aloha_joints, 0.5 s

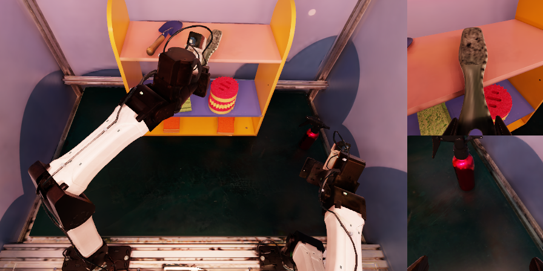R joints -24 45 34 -31 -1 0, 242 -415 166, 68 -30 -67, -41 -91 -1, 97. L joints -42 102 112 -27 -20 -4, 427 -9 419, 89 -35 -28, -38 -92 -4, 34. Camera -104 -4 857, 57 -2 -82, 0 -100 3
[-0.736, 1.784, 1.961, -0.474, -0.355, -0.069, 0.35, -0.419, 0.794, 0.599, -0.540, -0.013, 0.000, 0.99]

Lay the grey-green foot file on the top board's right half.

[-0.708, 1.800, 2.005, -0.402, -0.315, -0.061, 0.09, -0.419, 0.794, 0.599, -0.540, -0.013, 0.000, 1.00]
